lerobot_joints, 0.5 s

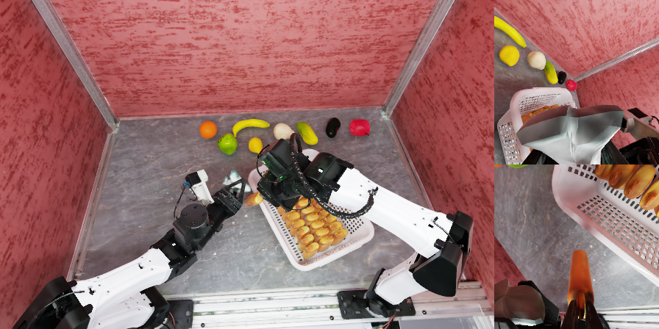R joints 50 90 87 -58 -1 88, 250 -9 216, 31 39 -87, -53 -69 -49, 5. L joints -46 63 24 34 -12 -63, 276 62 223, 82 -57 -9, -21 -44 87, 41. Camera -107 44 890, 56 -1 -83, -5 -100 -2
{"right_j1.pos": 49.8, "right_j2.pos": 89.6, "right_j3.pos": 87.0, "right_j4.pos": -57.9, "right_j5.pos": -1.2, "right_j6.pos": 87.7, "right_grip.pos": 6, "left_j1.pos": -46.1, "left_j2.pos": 62.7, "left_j3.pos": 23.9, "left_j4.pos": 33.8, "left_j5.pos": -11.6, "left_j6.pos": -63.0, "left_grip.pos": 45}

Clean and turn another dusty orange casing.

{"right_j1.pos": 50.6, "right_j2.pos": 89.3, "right_j3.pos": 88.9, "right_j4.pos": -57.5, "right_j5.pos": -1.4, "right_j6.pos": 88.3, "right_grip.pos": 0, "left_j1.pos": -46.1, "left_j2.pos": 62.7, "left_j3.pos": 23.9, "left_j4.pos": 33.8, "left_j5.pos": -11.6, "left_j6.pos": -63.0, "left_grip.pos": 33}
